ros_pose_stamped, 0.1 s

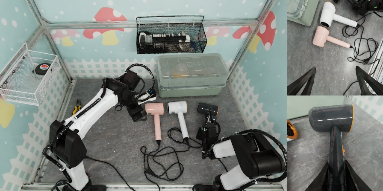R 320 -322 23, 75 -28 -60, -34 -94 0, 32. L 325 48 211, 15 -40 -90, -93 -36 1, 93. Camera -121 32 893, 62 0 -78, 0 -100 0
right_pose: {position: {x: 0.3204, y: -0.3216, z: 0.0233}, orientation: {x: 0.881, y: -0.154, z: 0.440, w: 0.079}}
right_gripper: {position: 0.0317}
left_pose: {position: {x: 0.3249, y: 0.0480, z: 0.2113}, orientation: {x: 0.804, y: -0.552, z: 0.180, w: 0.128}}
left_gripper: {position: 0.0928}

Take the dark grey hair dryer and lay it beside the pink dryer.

right_pose: {position: {x: 0.3177, y: -0.3219, z: 0.0279}, orientation: {x: 0.881, y: -0.151, z: 0.441, w: 0.078}}
right_gripper: {position: 0.0000}
left_pose: {position: {x: 0.3248, y: 0.0480, z: 0.2113}, orientation: {x: 0.804, y: -0.552, z: 0.180, w: 0.128}}
left_gripper: {position: 0.0930}
